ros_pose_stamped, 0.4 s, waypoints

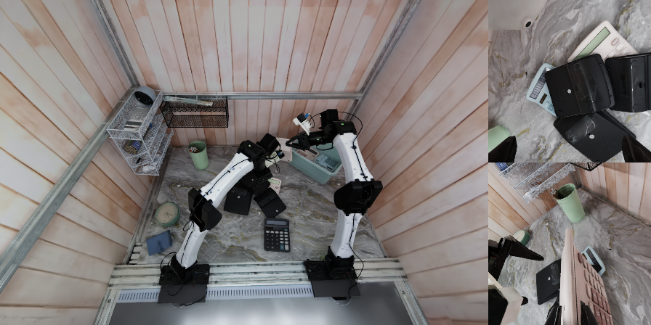R 457 -153 320, 24 86 -46, 80 -44 -41, 15. L 379 -19 229, 42 -14 -90, -85 -42 -33, 86. Camera -120 66 893, 63 -2 -78, -3 -100 0
right_pose: {position: {x: 0.4566, y: -0.1530, z: 0.3195}, orientation: {x: -0.783, y: -0.340, z: -0.329, w: 0.405}}
right_gripper: {position: 0.0147}
left_pose: {position: {x: 0.3792, y: -0.0194, z: 0.2288}, orientation: {x: -0.813, y: 0.536, z: -0.219, w: 0.058}}
left_gripper: {position: 0.0863}

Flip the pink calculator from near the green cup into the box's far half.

right_pose: {position: {x: 0.5185, y: -0.2580, z: 0.3134}, orientation: {x: -0.690, y: -0.515, z: -0.486, w: 0.149}}
right_gripper: {position: 0.0000}
left_pose: {position: {x: 0.3800, y: -0.0332, z: 0.1252}, orientation: {x: -0.904, y: 0.389, z: -0.167, w: 0.066}}
left_gripper: {position: 0.0868}
